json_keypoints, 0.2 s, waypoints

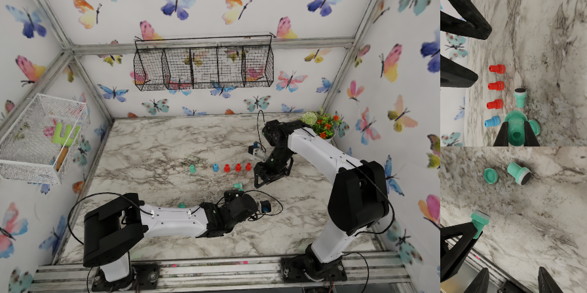R 257 -162 135, -18 31 -93, 44 -82 -36, 48. L 228 -87 97, 73 -37 -58, -65 -9 -76, 17. Camera -101 -6 808, 62 -1 -78, -4 -100 -1
{"right": {"points": [279.1, -199.6, 246.8, 242.6, -134.4, 147.0, 272.3, -190.3, 122.7]}, "left": {"points": [140.7, -42.4, 166.6, 216.0, -89.0, 83.6, 239.7, -85.7, 111.3]}}

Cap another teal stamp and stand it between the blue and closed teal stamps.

{"right": {"points": [287.0, -217.5, 242.9, 252.1, -155.4, 140.5, 297.1, -201.7, 119.6]}, "left": {"points": [160.3, -28.3, 176.5, 226.6, -73.5, 86.7, 242.3, -69.0, 98.3]}}
